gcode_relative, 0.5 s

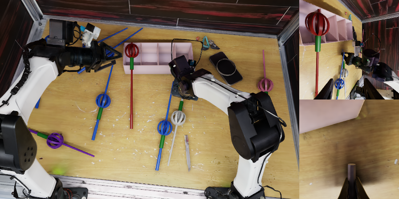R 400 -150 14, 33 -8 -94, -26 -97 0, 11. L 428 110 211, 27 -84 -47, -6 -51 86, 49. Camera 1 6 846, 40 -2 -92, 0 -100 2

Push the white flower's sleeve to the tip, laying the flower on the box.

T1 G91 G1 X-4.1 Y-0.3 Z12.9 A-0.3 B0.7 C0.9 S8.6
T2 G91 G1 X-23.9 Y9.7 Z-6.4 A1.7 B1.1 C-5.8 S50.1
